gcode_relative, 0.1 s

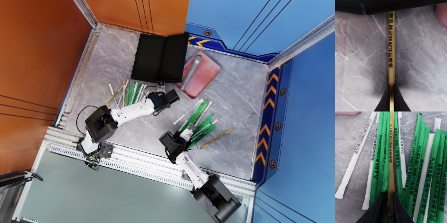R 214 -171 14, 61 -22 -76, -36 -93 -2, 17. L 366 10 15, 35 6 -94, 23 -97 2, 7. Camera 164 -76 900, 16 4 -99, 25 -97 0

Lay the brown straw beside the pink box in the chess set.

T1 G91 G1 X0.0 Y0.0 Z0.0 A0.0 B0.0 C0.0 S17.8
T2 G91 G1 X-11.4 Y-1.3 Z0.3 A-2.3 B-0.6 C0.3 S4.4
